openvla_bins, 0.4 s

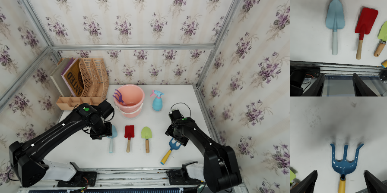R 194 266 836, 4 55 84, 82 46 -34, 83. L -217 220 726, 8 64 76, 98 -20 6, 52. Camera 875, 1 -65 -76

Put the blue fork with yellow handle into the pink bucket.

142 123 132 109 129 141 251 128 128 128 128 128 128 150
